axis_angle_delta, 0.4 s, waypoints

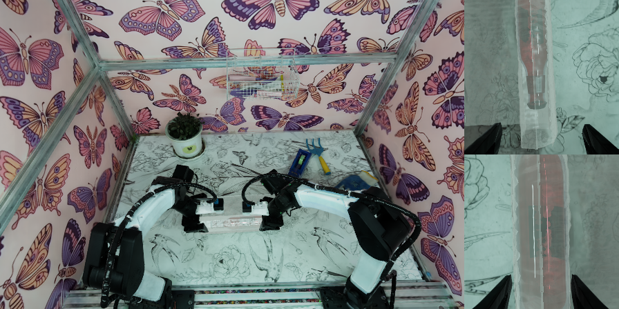R 252 -34 41, -3 42 -91, 100 0 -3, 58. L 241 169 93, -2 -46 -89, -100 3 1, 82. Camera -121 65 889, 64 0 -77, -2 -100 -2

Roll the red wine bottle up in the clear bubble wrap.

right position: -0.1 -0.4 -0.3; rotation: -0.04 1.00 0.03 13.7; gripper: 5.5
left position: 2.3 0.2 -1.0; rotation: 0.13 -0.98 0.13 23.7; gripper: 8.3
